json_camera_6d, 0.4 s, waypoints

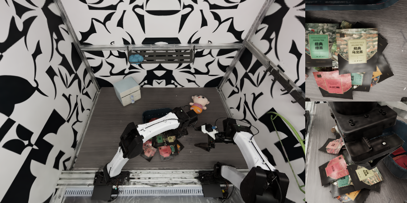R 251 202 734, -90 11 43, 20 -76 62, 88. L 125 202 793, -4 52 85, 99 -12 12, 86. Camera 883, 0 -63 -78
{"right": {"position": [0.251, 0.202, 0.734], "rotation": [-0.392, -0.641, -0.660, 0.204, -0.760, 0.617], "gripper": 0.088}, "left": {"position": [0.125, 0.202, 0.793], "rotation": [-0.160, -0.847, 0.507, 0.986, -0.116, 0.119], "gripper": 0.086}}

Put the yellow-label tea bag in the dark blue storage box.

{"right": {"position": [0.251, 0.202, 0.733], "rotation": [-0.391, -0.641, -0.661, 0.204, -0.761, 0.616], "gripper": 0.088}, "left": {"position": [0.127, 0.239, 0.862], "rotation": [-0.171, -0.878, 0.447, 0.976, -0.090, 0.196], "gripper": 0.088}}
